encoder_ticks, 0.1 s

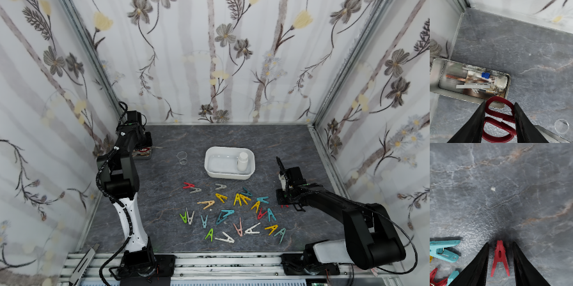R joints 11 80 33 -23 2 6, 265 -261 16, 34 2 -94, 8 -100 1, 36. L joints 11 125 105 -43 -1 -5, 523 408 94, 44 12 -89, 25 -97 0, 44. Camera -127 56 891, 64 -1 -77, -1 -100 0
2172,2959,2425,1789,2076,2113,36,2169,3467,3239,1561,2037,1988,44

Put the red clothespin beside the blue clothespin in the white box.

2168,2959,2414,1796,2066,2105,36,2122,3407,3180,1582,2015,1955,0
